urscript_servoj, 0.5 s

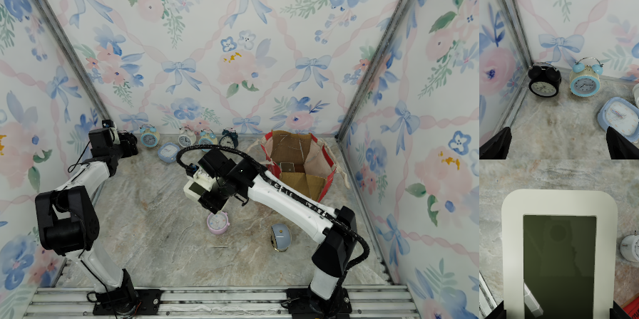R joints 52 101 101 -61 -2 -9, 262 39 221, 26 41 -88, 87 -49 3, 70. L joints 13 105 76 -1 0 0, 529 426 178, 84 19 -51, 22 -97 1, 91. Camera -115 -43 877, 63 -1 -78, -1 -100 1
servoj([0.9096, 1.7574, 1.7580, -1.0651, -0.0436, -0.1596]) # right
rq_move(62) # right
servoj([0.2278, 1.8359, 1.3283, -0.0158, -0.0013, -0.0069]) # left
rq_move(2) # left

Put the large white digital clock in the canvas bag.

servoj([0.6365, 1.5722, 1.9660, -1.3202, 0.0315, -0.0127]) # right
rq_move(96) # right
rq_move(0) # left
